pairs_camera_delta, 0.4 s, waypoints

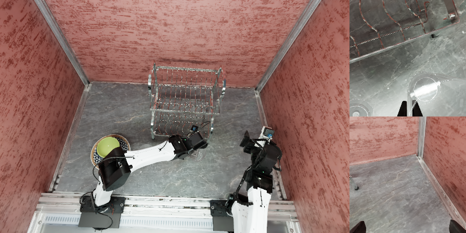R 372 90 846, 26 -61 75, 96 27 -11, 87. L 83 164 941, 27 14 95, 91 28 -30, 6. Camera 991, 3 -51 -86

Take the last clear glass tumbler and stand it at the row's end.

R: position x=+1 y=+7 z=+10 rotation rx=-1.9 ry=+0.1 rz=+0.5 grip=-1 | L: position x=-10 y=+9 z=+14 rotation rx=-0.9 ry=-2.1 rz=+0.9 grip=-6
